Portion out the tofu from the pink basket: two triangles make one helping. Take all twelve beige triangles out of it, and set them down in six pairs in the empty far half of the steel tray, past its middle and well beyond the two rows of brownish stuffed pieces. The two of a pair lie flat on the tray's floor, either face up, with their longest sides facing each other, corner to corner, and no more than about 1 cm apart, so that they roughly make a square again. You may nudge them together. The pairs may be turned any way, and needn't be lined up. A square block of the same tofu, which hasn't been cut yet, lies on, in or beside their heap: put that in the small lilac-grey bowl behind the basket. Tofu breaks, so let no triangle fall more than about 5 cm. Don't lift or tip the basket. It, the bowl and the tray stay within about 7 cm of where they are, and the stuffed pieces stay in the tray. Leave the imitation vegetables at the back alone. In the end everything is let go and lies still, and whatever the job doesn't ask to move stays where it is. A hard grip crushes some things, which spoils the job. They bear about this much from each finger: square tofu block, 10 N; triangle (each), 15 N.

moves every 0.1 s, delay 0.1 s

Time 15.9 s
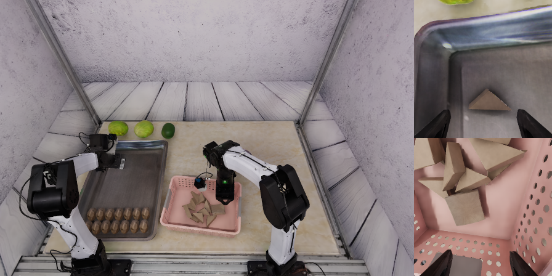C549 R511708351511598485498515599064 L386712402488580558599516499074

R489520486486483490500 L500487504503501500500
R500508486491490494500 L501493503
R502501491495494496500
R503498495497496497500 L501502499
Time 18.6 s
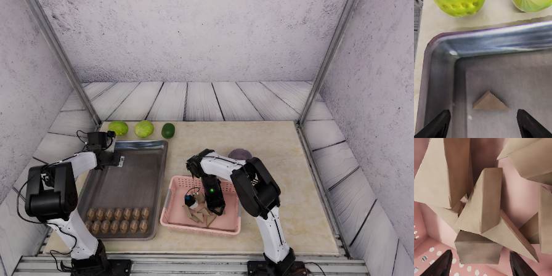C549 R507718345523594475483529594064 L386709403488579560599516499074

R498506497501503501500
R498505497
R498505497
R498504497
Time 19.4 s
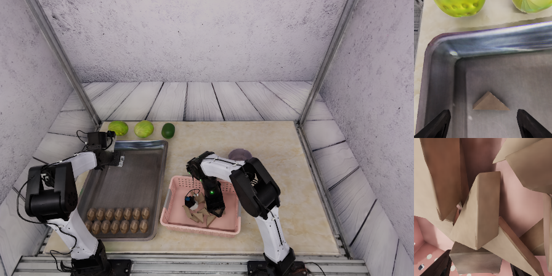C549 R507720344523594476486528595064 L386709403488579560599516499074

R499498500
R499498500
hold
hold
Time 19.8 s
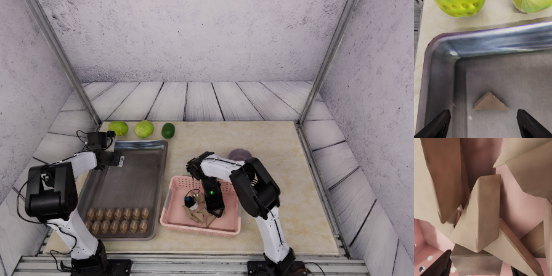C549 R507720344522594475486528595064 L386709403488579560599516499074

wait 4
R500498500500500500483
R500498500500500500483
R500498500500500500490
hold
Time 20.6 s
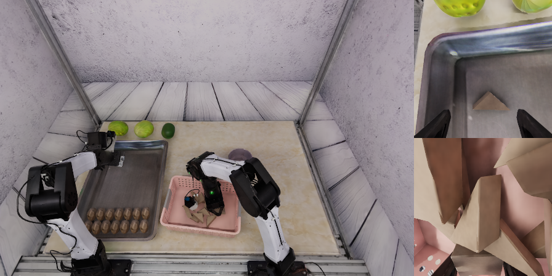C549 R507720344522594475486528595047 L386709403488579560599516499074

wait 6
R500495501
R500492501501500501500
R499481501505500505500
R500471501509500508500
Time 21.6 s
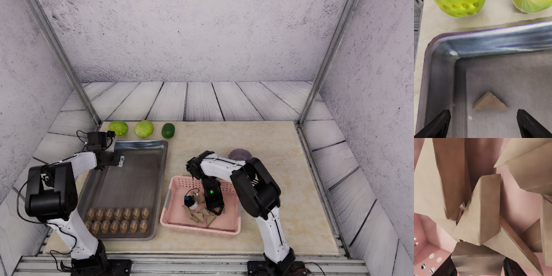C549 R507718344521595476486527595047 L386709403488579560599516499074

R501470500509500509500
R502478498508500507500
R502494498503500503500
R503506498
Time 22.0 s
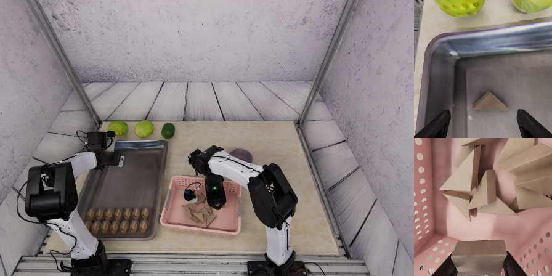C549 R506707345511599487484514598047 L386709403488579560599516499074

R502510499
R502510499
R501510499
R501510499
R501509500
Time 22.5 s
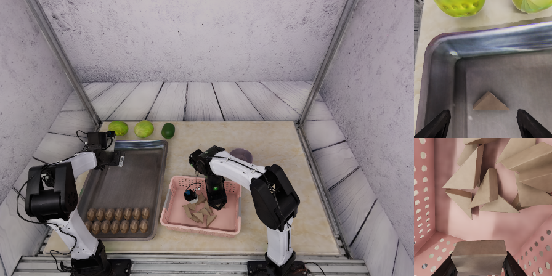C549 R506707344511599487484515598047 L386709403488579560599516499074

R500507501
R499505501
R499504500
R499503500
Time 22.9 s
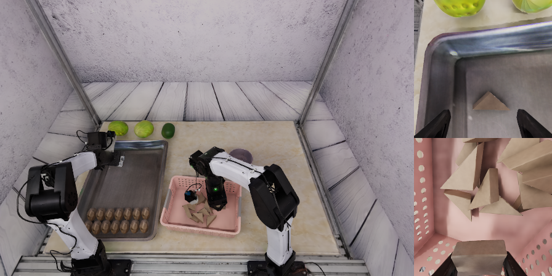C549 R506708344511598487484515598047 L386709403488579560599516499074

hold
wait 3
R501489501501506500500
R501478502502512499500
R506462512505526499500
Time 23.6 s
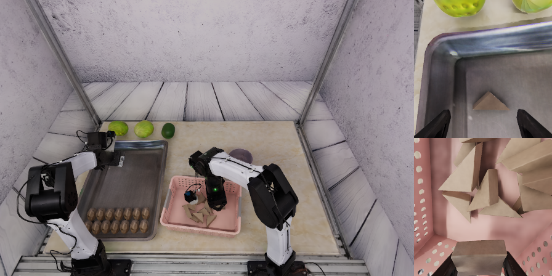C549 R506708344512598486485515598047 L386709403488579560599516499074

R509448523508538499500
R522456543509548498500
R533468556509553498500
R540485565507555497500
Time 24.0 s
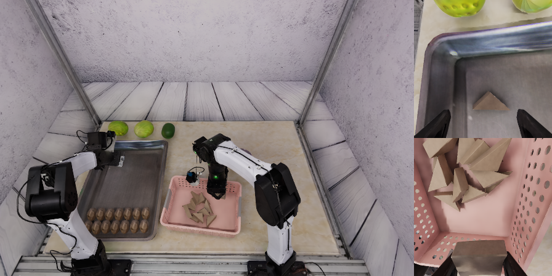C549 R509697354506599491519508598047 L386709403488579560599516499074

R540496570505554496500
R538501572505553497500
R536500573507553498500
R536505570507553498500
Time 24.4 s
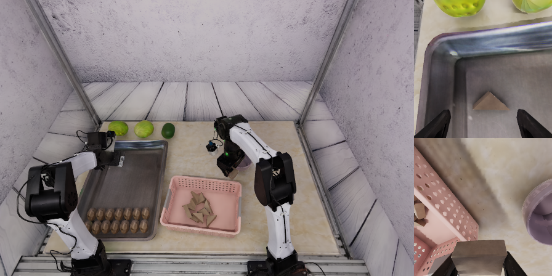C549 R521696378502600493568504573047 L386709403488579560599516499074

R535511568506553499500
R528513553504544499500
R522512539503535499500
R512504519502522499500
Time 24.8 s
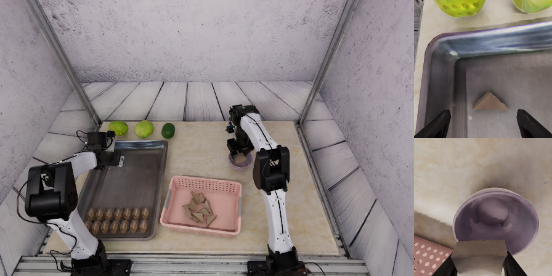C549 R533703400500600497596501529047 L386709403488579560599516499074

R505496509502513499500
R501492504502507499500
R500493504502504499500
R500495504502503499500
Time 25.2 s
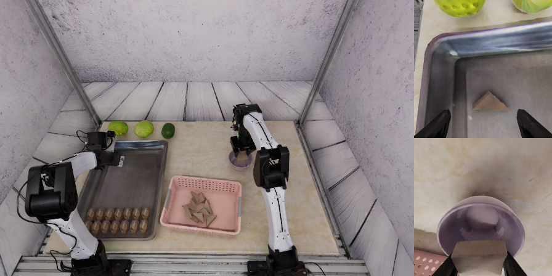C549 R534703401500600498598500520047 L386709403488579560599516499074

R501497503
R501498503
R500498503
R500498502
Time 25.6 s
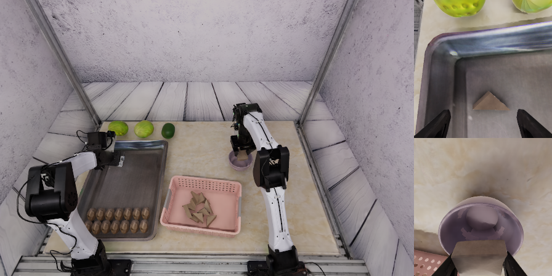C549 R534702402500600498598500517047 L386709403488579560599516499074

hold
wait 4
R501503499
R500506498
R499515497
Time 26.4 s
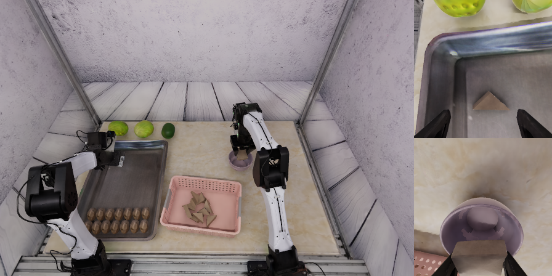C549 R534703402500600498599500517047 L386709403488579560599516499074

R498519497
R497520500504500501500
R498516505507500502500
R498508510509500502500
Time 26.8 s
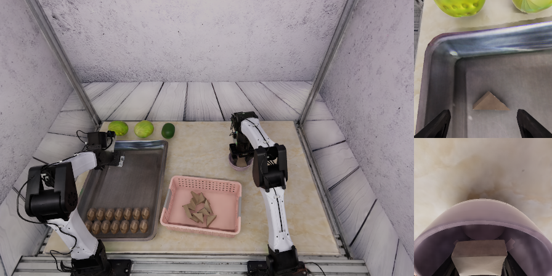C549 R534715398502600492598500518047 L386709403488579560599516499074

R498505511508500502500
R498504509506500502500
R499502505504500501500
R499500503503500501508
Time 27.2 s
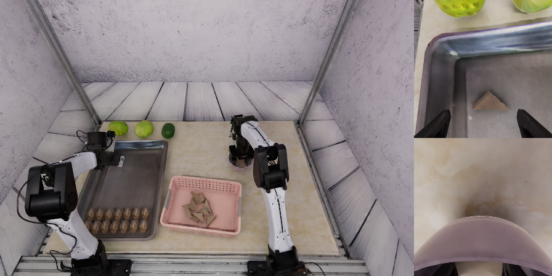C549 R533717400501600497598499518047 L386709403488579560599516499074

R499498502503500501508
R500497501502500501505
R500496500
R500495500
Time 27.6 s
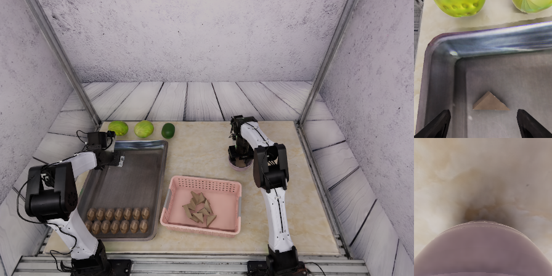C549 R533718401501600497598499518054 L386709403488579560599516499074

R500495500
R500495500
R499493501
R499492502
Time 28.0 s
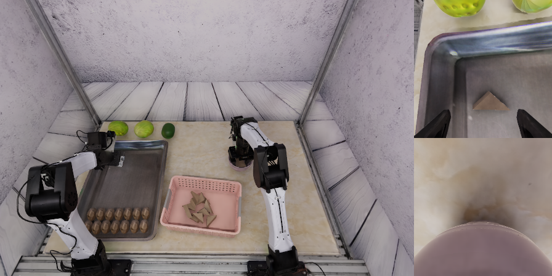C549 R533719400501600497598499518054 L386709403488579560599516499074

R499493502
R500496501
hold
hold
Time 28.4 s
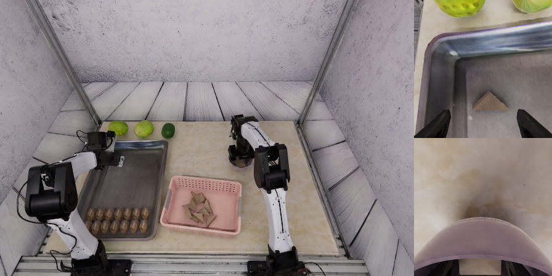C549 R533717401501600499598499518054 L386709403488579560599516499074

hold
R500498500 L508498495498503502461
R500494500 L516496489496507503461
R500483500 L536492476490516507480
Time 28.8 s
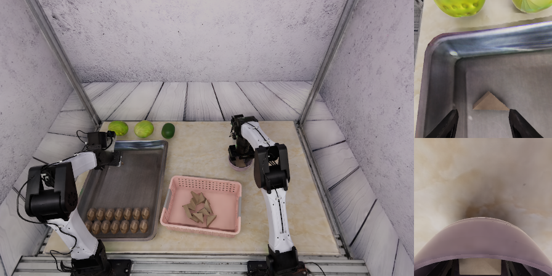C549 R533717401501600499598499518054 L386709403488579560599517498045

R500471500 L554486464486524509500
R503459495502498501500 L566481456484530511500
R506453487502497502500 L567482450482533512500
R516455468506491506500 L564486446481534512500
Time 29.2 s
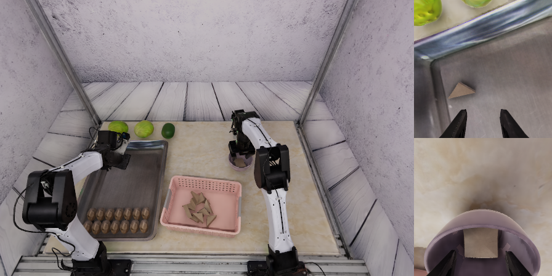C549 R533709402500600502598500518054 L404704395496584554594522472035

R522458454511485509500 L562487445480534512500
R531465443515480512500 L562483446482535510500
R531465452523478514500 L562479447484536508500
R528468457527475514500 L562481446485536506500
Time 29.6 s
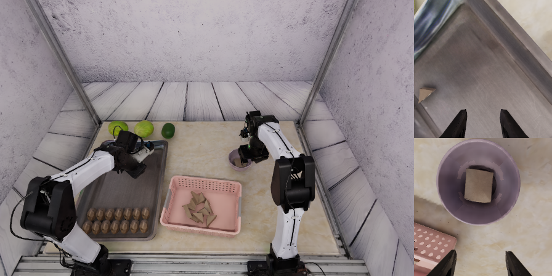C549 R542695383492599510596505528054 L426701380505592539574523437035

R524471457528473513500 L562484446485537505500
R522472458528472511500 L564490445486538503500
R521472458528472510500 L564493444487538501500
R513478468523475508500 L565499444487538499500
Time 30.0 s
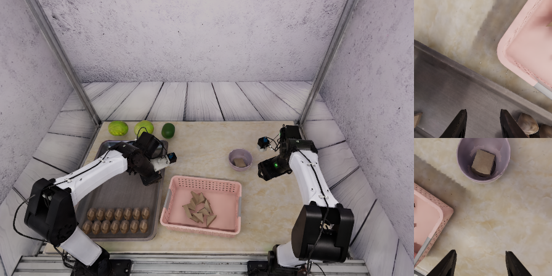C549 R554684364477592533589505546054 L447696366514596526542518411035

R506485476518478506500 L565501446487538498500
R496495488509482505500 L565506448488538497500
R491502494503487505500 L564509450489539495500
R491504499501491504500 L558521453490537494500
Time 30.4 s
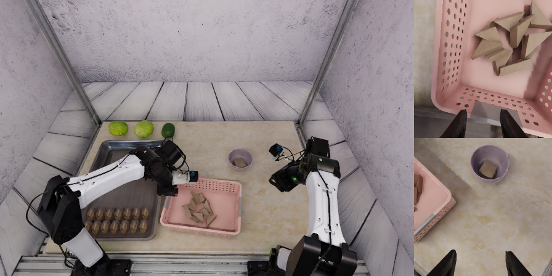C549 R559678357468584545580498561054 L471697349524597508499508400035

R493504500500495504500 L553531458492536492500
R495505500499496504500 L540532469494528493500
R496504501499497503500 L529531476495520493500
R497504501499498503500 L517522484496512496500
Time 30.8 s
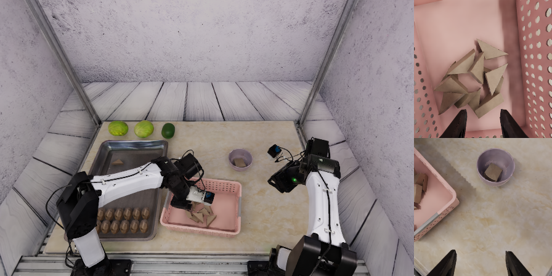C549 R557678356465583545577498564054 L484706339529595495470504405035

R498504501 L511515488497507497500
R499503500 L507509492497504498500
L503507492497503499500
L502506491496503500500
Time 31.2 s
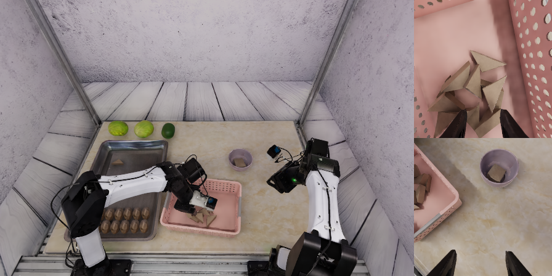C549 R557679356463582543576500565054 L486709339532594494467506406035

L500506490496502501500
L500506490496502502500
L500506490495502502500
L499505491496502502500
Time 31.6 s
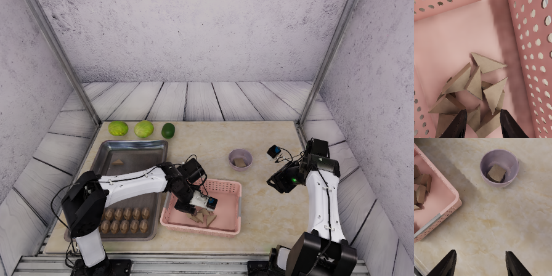C549 R557679356463582543576500565054 L487709339533594494466506406035

L498504493496501502500
L498501495
L499500497
hold
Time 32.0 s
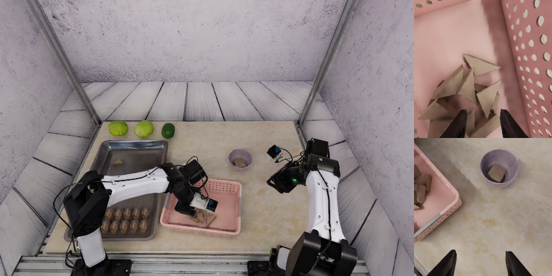C549 R557679356463582543576500565054 L486710337531594490465502407035

hold
hold
L501498502
L501498502
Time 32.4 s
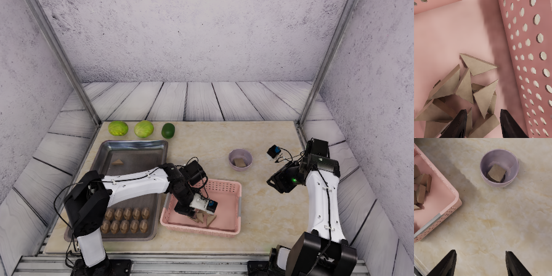C549 R557679357463582543576500564054 L486710336531595489464501407035

L501498502
L502498502
L501498502
L501498502
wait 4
L501501500
L501502499
L502504499
L503507498
L504509498
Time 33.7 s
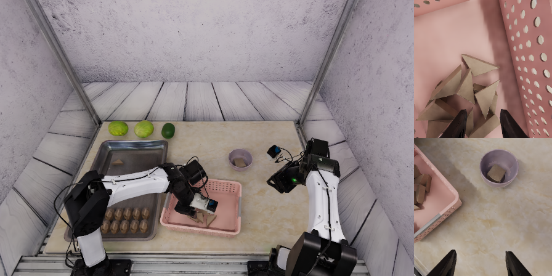C549 R557679357463582543576500564054 L487710336531595489464501407035

L505511498
L503512499
L501513499
L499514499
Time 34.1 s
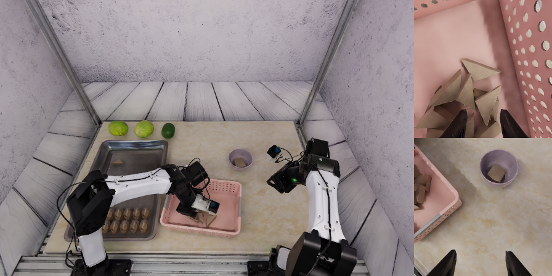C549 R557679357463582543576500564054 L488712336531594490463502407035

L498515498
L497514498
L497512497
L497510497
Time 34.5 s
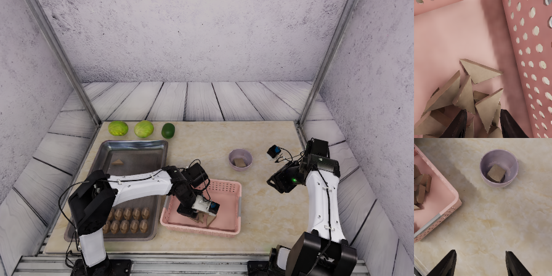C549 R557679357463582543576500564054 L488714336532594490463502407035

L498508498
L498507498
L497507498
L497507497
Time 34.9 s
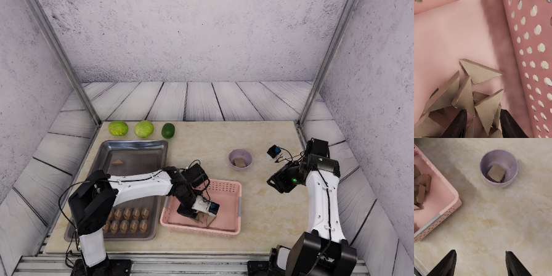C549 R557679357463582543576500564054 L488715336532594490464502407035

L497506498
L499504498
hold
hold
